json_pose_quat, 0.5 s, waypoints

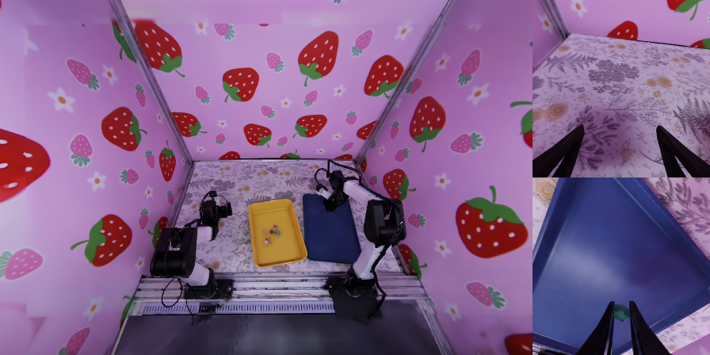R 355 -279 55, 5 3 -100, 56 -83 0, 20. L 383 305 64, 86 1 -51, 5 -100 7, 93. Camera -105 60 889, 63 0 -78, -1 -100 0
{"right": {"position": [0.355, -0.279, 0.055], "rotation": [0.009, -0.956, -0.292, -0.029], "gripper": 0.020}, "left": {"position": [0.383, 0.305, 0.064], "rotation": [0.019, 0.867, 0.041, 0.495], "gripper": 0.093}}

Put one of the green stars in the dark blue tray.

{"right": {"position": [0.354, -0.282, 0.024], "rotation": [0.009, -0.956, -0.292, -0.018], "gripper": 0.017}}
